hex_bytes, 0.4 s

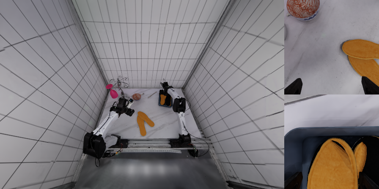R 304 853 724, 6 90 42, 97 4 -22, 89. L -124 736 414, 33 81 47, 82 0 -58, 93. Camera 888, 0 76 64, 100 0 0

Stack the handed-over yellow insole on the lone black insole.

7FA7EE7EF8008008000BA7FA803801800800800000
